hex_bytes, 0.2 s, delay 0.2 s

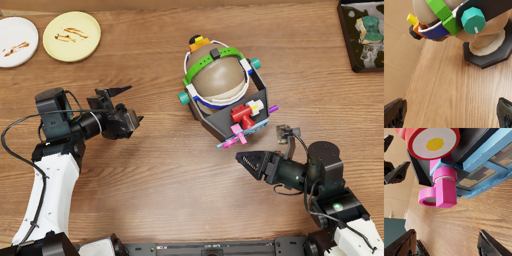R 106 742 183, -82 37 43, 48 85 20, 51. L -162 704 306, 70 39 60, 27 63 -73, 76. Camera 888, -3 94 33, 100 3 0

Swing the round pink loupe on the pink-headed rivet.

8547657FB8AE87A88271E7DD7FA7387EF78163C301
